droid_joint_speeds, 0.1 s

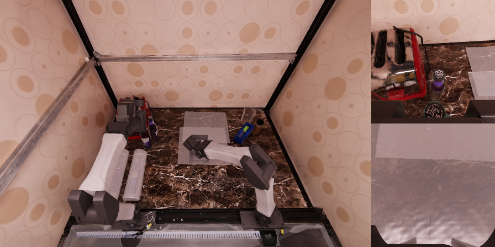R joints 48 115 79 -36 23 46, 303 -22 16, 49 -6 -87, -4 -100 4, 55. L joints -3 79 80 -38 1 1, 380 280 251, 79 -7 -61, -8 -100 1, 27. Camera -125 62 876, 64 -1 -77, -1 -100 0

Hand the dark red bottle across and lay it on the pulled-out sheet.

[0.28, -0.14, -0.15, -0.20, -0.02, 0.30, 0.25, -0.23, -0.15, -0.02, -0.23, 0.05, 0.07, 1.00]
